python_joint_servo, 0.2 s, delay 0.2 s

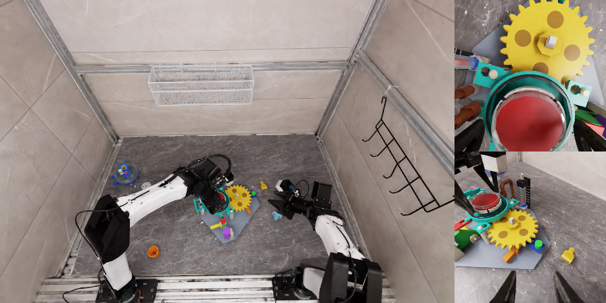R joints -15 69 30 -12 -57 -46, 285 -232 137, 54 73 -42, 81 -59 1, 40. L joints -43 106 82 -47 5 12, 299 -1 108, 19 -30 -93, -84 -55 1, 91. Camera -104 -50 896, 64 0 -77, -2 -100 -1
right.servo_j([-0.253, 1.196, 0.524, -0.209, -0.999, -0.808])
right.gripper.move(0.040)
left.servo_j([-0.754, 1.849, 1.438, -0.816, 0.087, 0.216])
left.gripper.move(0.091)

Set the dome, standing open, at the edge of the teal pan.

left.servo_j([-0.755, 1.846, 1.445, -0.824, 0.087, 0.216])
left.gripper.move(0.092)
